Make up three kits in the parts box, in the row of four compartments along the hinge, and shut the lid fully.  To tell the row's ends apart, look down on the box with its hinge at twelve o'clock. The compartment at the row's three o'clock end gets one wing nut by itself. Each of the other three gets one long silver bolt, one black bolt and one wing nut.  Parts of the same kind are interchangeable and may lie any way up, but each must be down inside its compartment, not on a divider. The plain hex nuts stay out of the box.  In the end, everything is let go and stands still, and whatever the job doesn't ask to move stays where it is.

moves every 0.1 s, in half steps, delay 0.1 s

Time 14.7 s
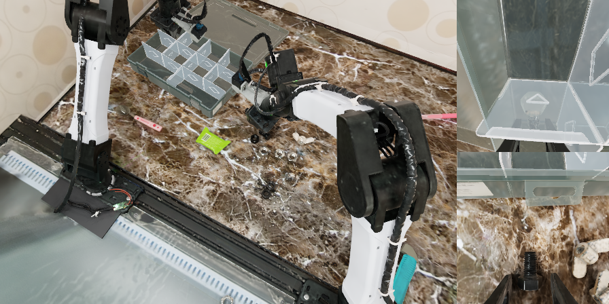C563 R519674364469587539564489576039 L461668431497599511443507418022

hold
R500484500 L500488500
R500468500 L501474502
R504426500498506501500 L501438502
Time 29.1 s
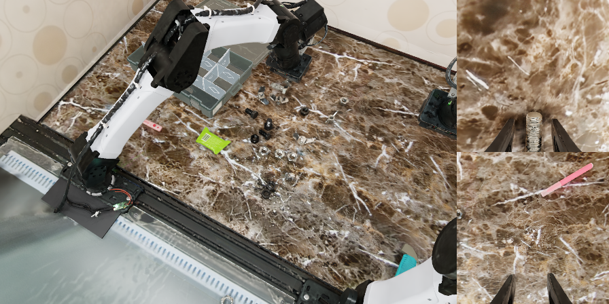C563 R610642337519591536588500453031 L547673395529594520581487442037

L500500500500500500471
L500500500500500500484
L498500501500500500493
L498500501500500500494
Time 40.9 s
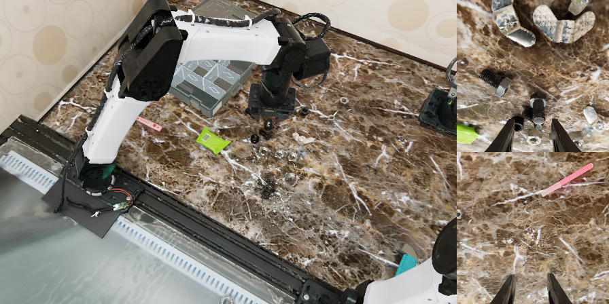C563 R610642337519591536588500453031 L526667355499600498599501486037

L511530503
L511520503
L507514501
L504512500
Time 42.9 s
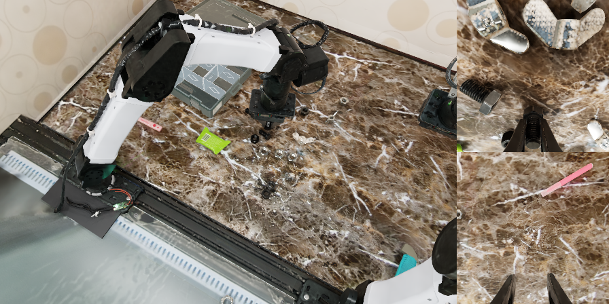C563 R610642337519591536588500453031 L527671355500600499599500486013

L501434502
L497398502500502500500
L483372514500508500500
L467362523501512502500
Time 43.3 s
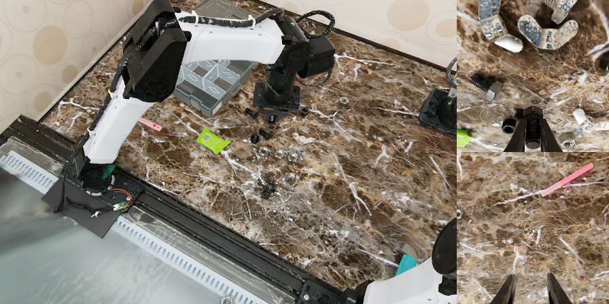C563 R610642337519591536588500453031 L530663356501600499599499486013

L437378544500516504500
L416392567501518506500
L393418596501522506500
L386430612504526503500
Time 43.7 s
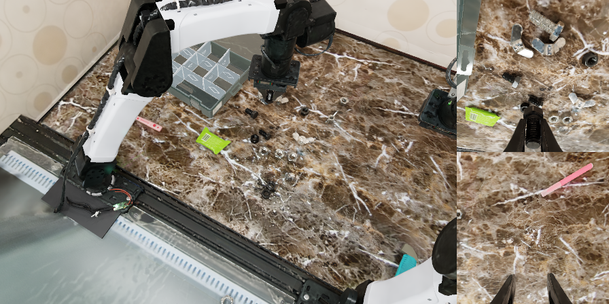C563 R610642337519591536588500453031 L524650363500600499598500479013

L383448620504534500500
L383462622506538499500
L384482621506542499500
L387492622506544499500
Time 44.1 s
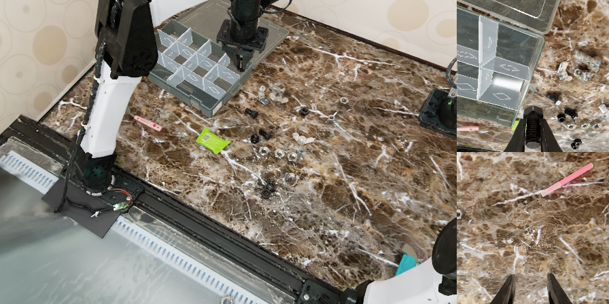C563 R610642337519591536588500453031 L507646384498600498595501469013

L394496623508542498500
L402502623510542497500
L415508614510536497500
L427514607508534498500
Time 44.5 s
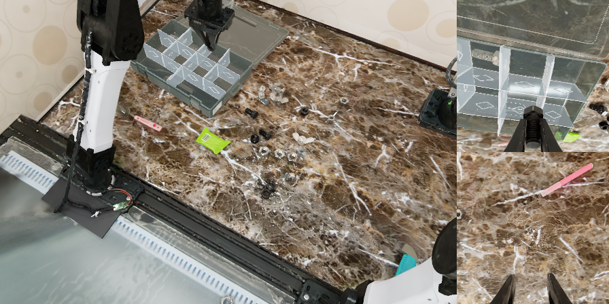C563 R610642337519591536588500453031 L488648402498600498590501455013

L444512588508526498500
L454506574508522498500
L468498550508516498500
L477492538508512498500
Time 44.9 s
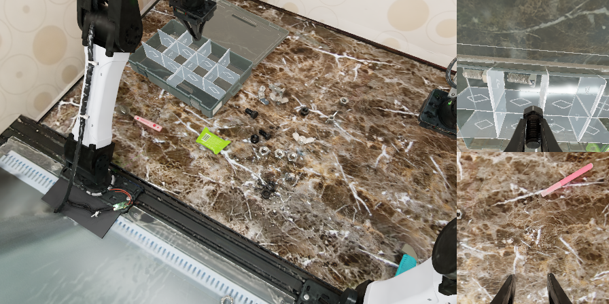C563 R610642337519591536588500453031 L479652415498600499584501446013

L487488526506508499500
L493486520508504498500
L493488516506502499500
L491488512
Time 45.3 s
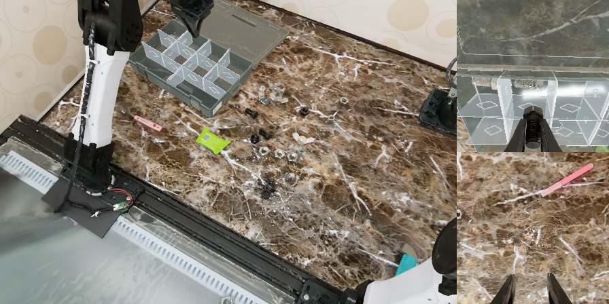C563 R610642337519591536588500453031 L478653417499600500582501443013

L491488512
L491488512
L492488511
L493490508
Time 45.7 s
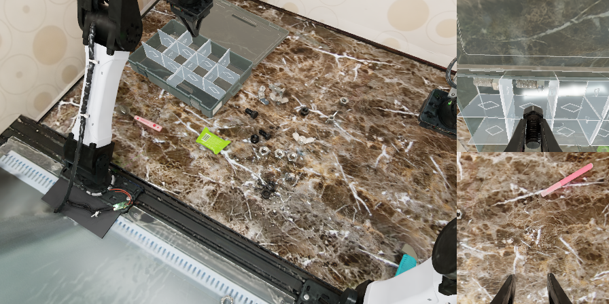C563 R610642337519591536588500453031 L477652418499600501582501442013

L497492506
L499492503
L501492502
L501494502
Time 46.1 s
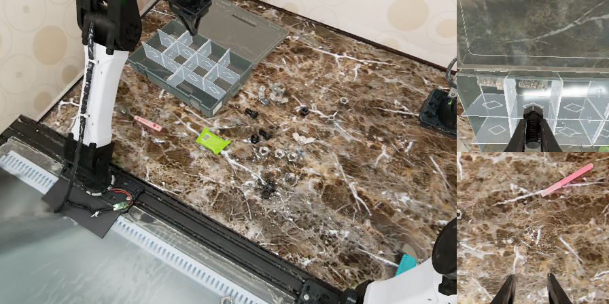C563 R610642337519591536588500453031 L477652419499600502582502443013

L501494502
L501494502
L501494502
L501494502
L500494500
L502494499
L500496500
L500496500
hold
hold
L500496500
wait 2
L501504506
L503510514
L503528519
L503550519
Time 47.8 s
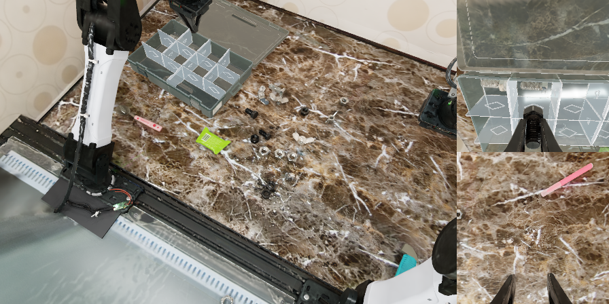C563 R610642337519591536588500453031 L477650420500600504582503443013

L500578512493500504500
L498598505491500505500
L497604499490500506500
L497594499491500505500
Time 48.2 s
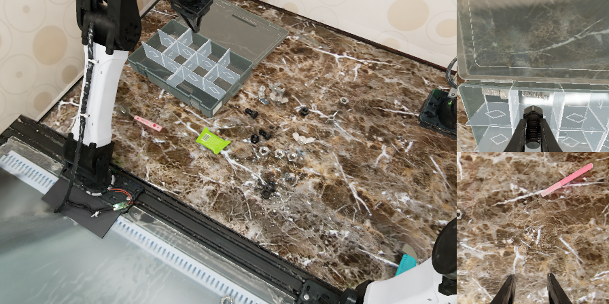C563 R610642337519591536588500453031 L478654422501600506582503443013

L500574504495500503500
L499562503495500503500
L498554501493500504500
L496550497491500505500
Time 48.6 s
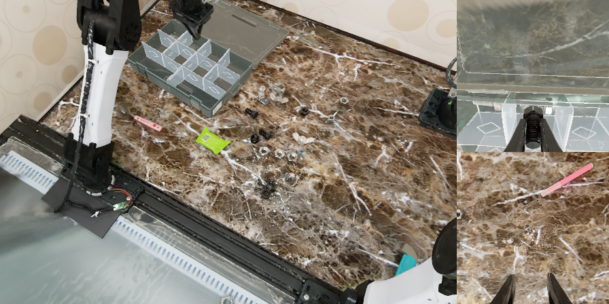C563 R610642337519591536588500453031 L478659423501600506582503443013

L494548494491500505500
L494548494491500505500
L493548492489500504500
L492548490489500504500
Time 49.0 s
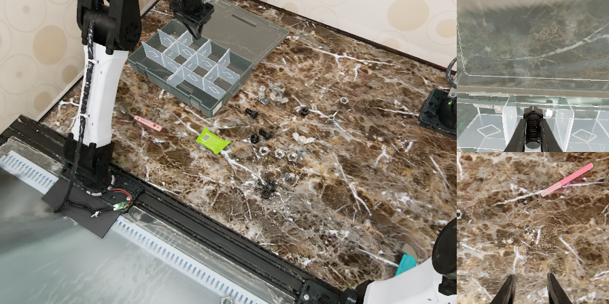C563 R610642337519591536588500453031 L478660423501600507582503443013

L492544490490500506500
L495530491493500504500
L500512496
hold
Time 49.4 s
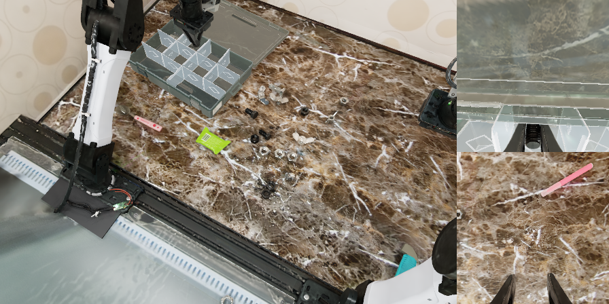C563 R610642337519591536588500453031 L477666422499600502582502443013

L503496501
L502496499
L502496499
L502496499
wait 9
L500498500500500500514
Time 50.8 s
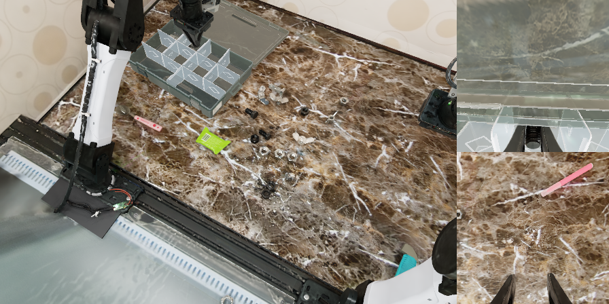C563 R610642337519591536588500453031 L477666422499600503582503443013

L500498500500500500507
hold
hold
hold
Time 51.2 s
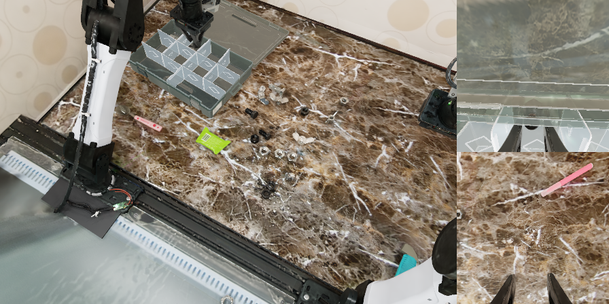C563 R610642337519591536588500453031 L477666422499600503582503443020

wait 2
L500482500
L501466502
L504430500499506498500
L506406494498512497500
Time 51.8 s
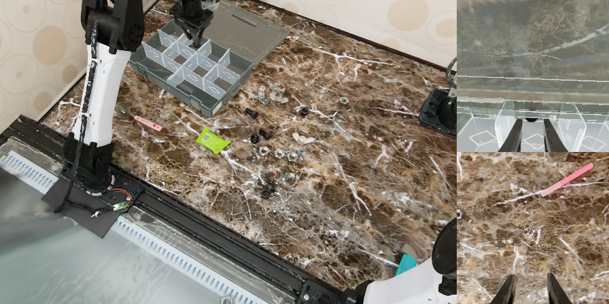C563 R610642337519591536588500453031 L477662423499600503582503443020

L531412462491532491500
L553440427481550490500
L577480400475570489505
L599494390476584481505
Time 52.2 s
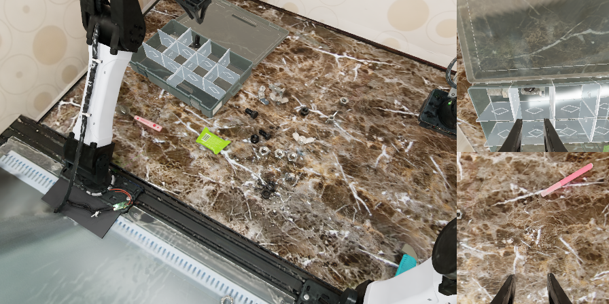C563 R610642337519591536588500453031 L482646421504600506573501432021

L606508398481590474507
L605508409486592467500
L610508423496594459506
L619510434501596452500
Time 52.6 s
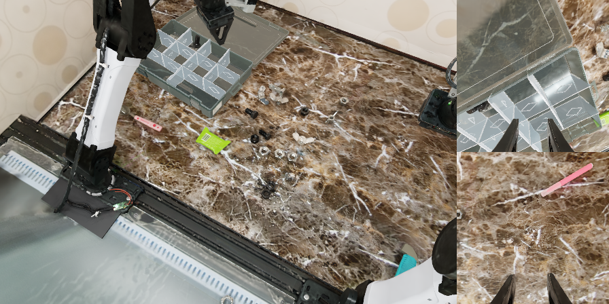C563 R610642337519591536588500453031 L497649405511599491537487408029

L628518438507596446500
L634522441509596442500
L635530446510588444500
L633530451511582446500
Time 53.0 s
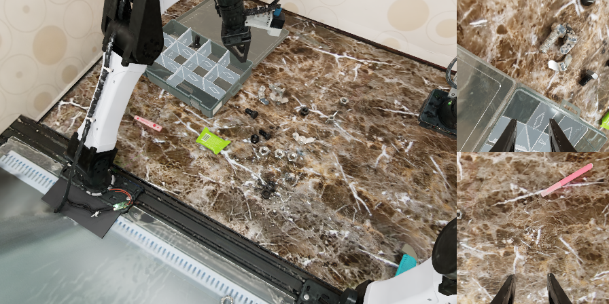C563 R610642337519591536588500453031 L513653395524596483490485402032

L619540459509566454500
L605552462505552463500
L579546474501536472500
L558534481499524478500
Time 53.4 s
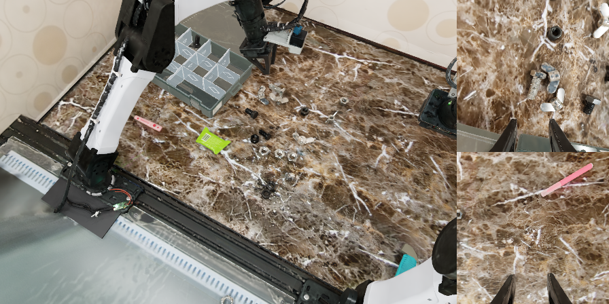C563 R610642337519591536588500453031 L529657389536591479457496410032

L540520489497514483500
L528512493497508486500
L521512493494506490500
L518514492493506492500
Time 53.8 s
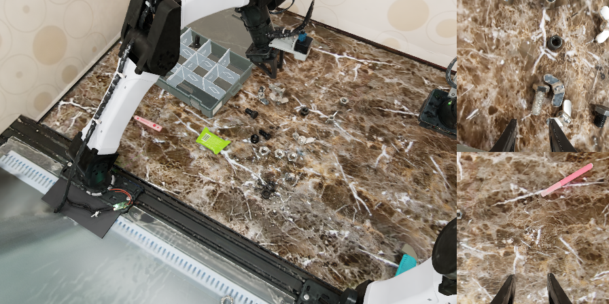C563 R610642337519591536588500453031 L533659388539590479452500412032

L517514490493506492500
L517514490493504492500
L516512491494504494500
L510508494495502496500
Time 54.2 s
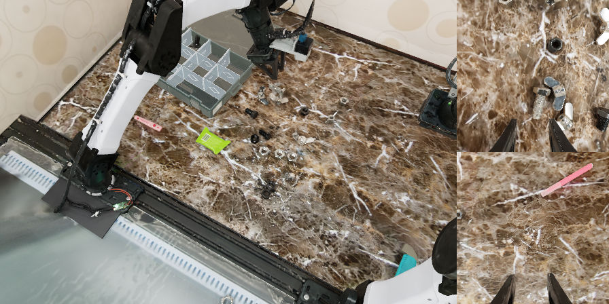C563 R610642337519591536588500453031 L534660388540589477451500413032

L504506495
hold
hold
hold
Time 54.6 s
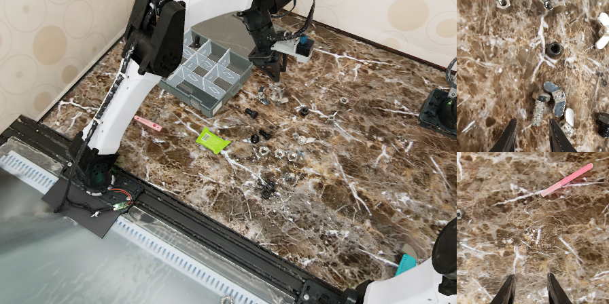C563 R610642337519591536588500453031 L535661387541588475450499414032

hold
L495510496500510500500
L495522491500518500500
L494544490500526500500
L492560490499530503500
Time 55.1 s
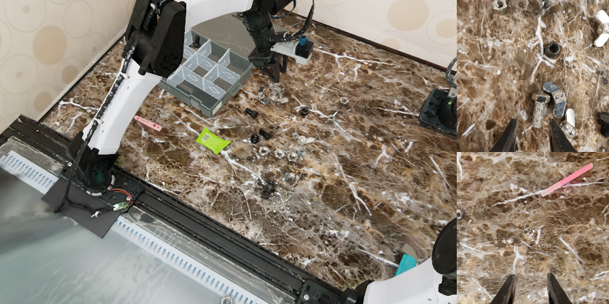C563 R610642337519591536588500453031 L535663386541587474446500416032

L494560494499522503500
L495548496500514500500
L496528497500506500500
L496520497
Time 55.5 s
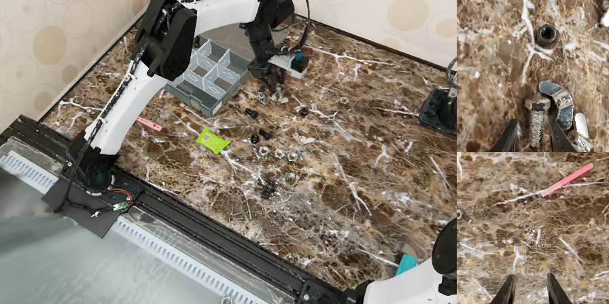C563 R610642337519591536588500453031 L535672386537588469437499422032

L497512499
L495510496
L494506497
L494506497
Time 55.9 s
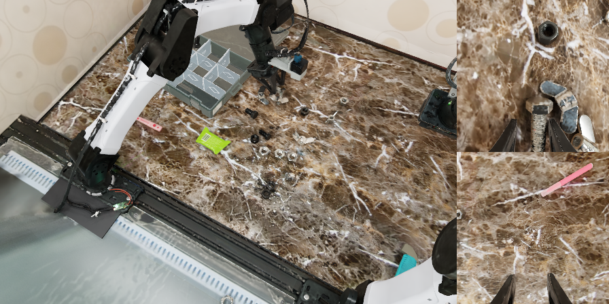C563 R610642337519591536588500453031 L535673386538588470437501422032

L493506495
L493506495
L493506495
L496504497
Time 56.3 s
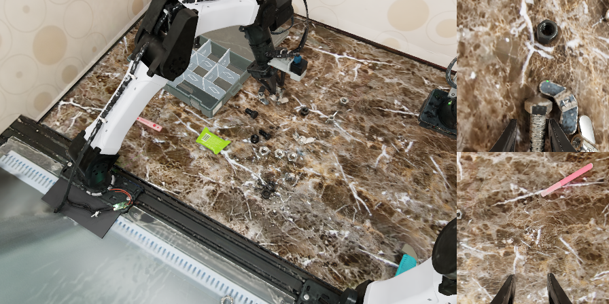C563 R610642337519591536588500453031 L535674386537588470437500423032

hold
hold
hold
L498498501500500500477
L498498501500500500478
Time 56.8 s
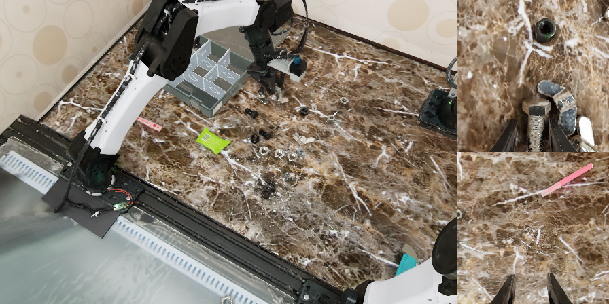C563 R610642337519591536588500453031 L535674385537588469437500423026

L499500498500500500488
L499500498500500500495
L499500498500500500495
L498500501500500500495
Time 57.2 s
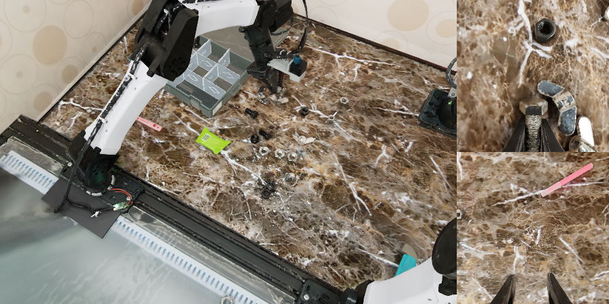C563 R610642337519591536588500453031 L535674385537588469437500423015

L496486497500500500504
L493470495
L483430489
L475388484504500503500
L461346483509500509500
L453316490517498511500
L433328503525496516500
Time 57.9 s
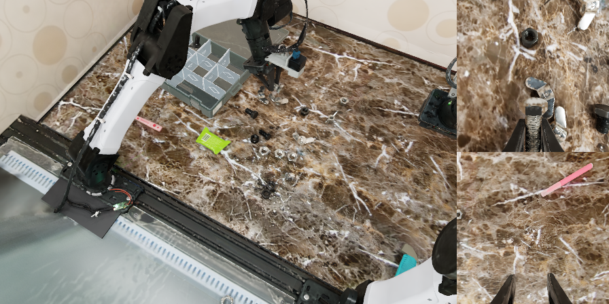C563 R610642337519591536588500453031 L531665383533589468437496423015

L410356507526494522500
L383408519525494532500
L369442536527492536500
L357474572532492537500
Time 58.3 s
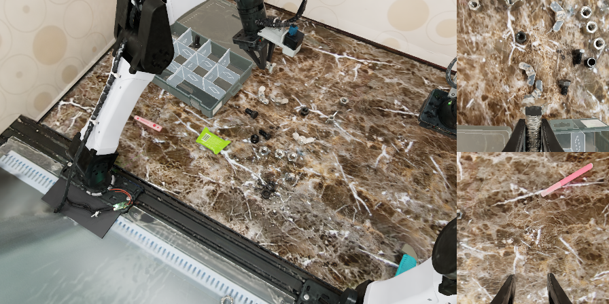C563 R610642337519591536588500453031 L521646383526594477438498422015

L352494596536492540500
L370508609536494535500
L388516611535496533500
L412516597530500525500
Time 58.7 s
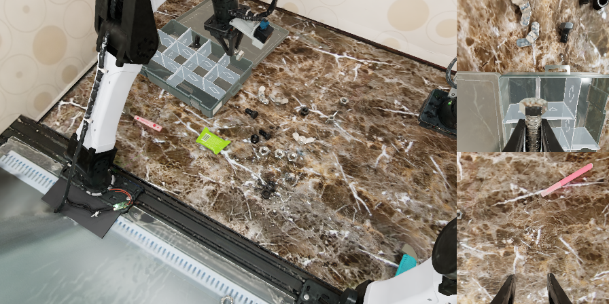C563 R610642337519591536588500453031 L502647396510599489442497418015

L431518586525502520500
L452520566518502515500
L465520552512500514500
L479510537510500510500
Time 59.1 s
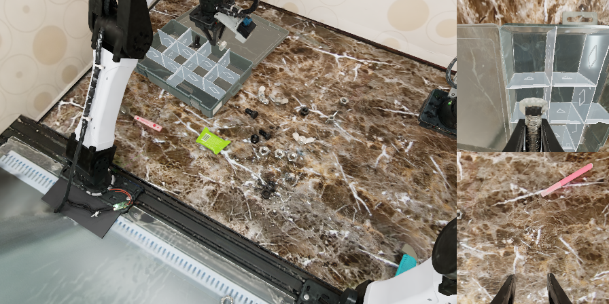C563 R610642337519591536588500453031 L492650406503600497443499418015

L486500528511500508500
L489492525512500505500
L489490522511500503500
L488490520509498504500
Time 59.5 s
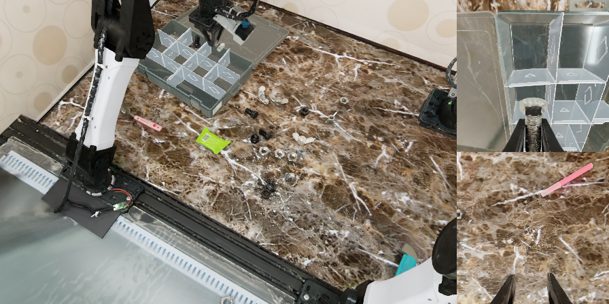C563 R610642337519591536588500453031 L491652407501600498442499419015

L487490518509498504500
L489490517509498504500
L493490513506498503500
L498490508
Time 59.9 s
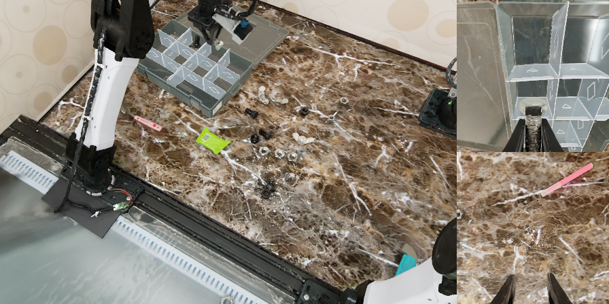C563 R610642337519591536588500453031 L490652409499600500442500418015

L500494504
hold
L497502495
L499502494
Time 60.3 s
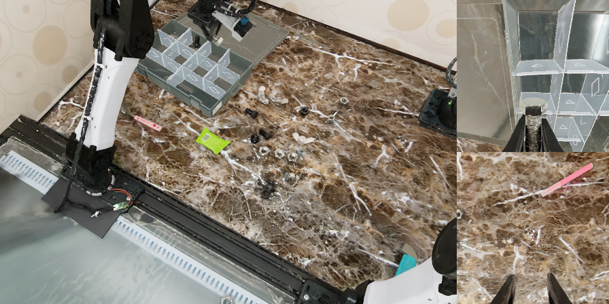C563 R610642337519591536588500453031 L490650410499600503442502418015

L500502496
L500502496
hold
hold
hold
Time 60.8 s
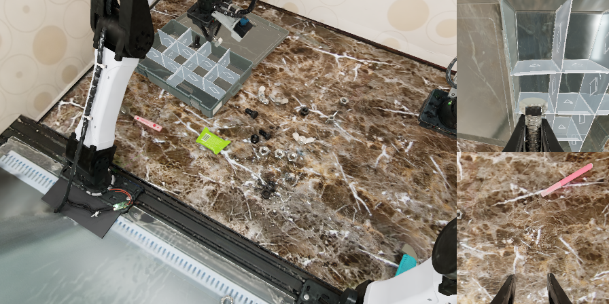C563 R610642337519591536588500453031 L490650410499600502442501418015

L502514499
L502524499
L501550502
L501566502
L506566506
L509556511508500493500
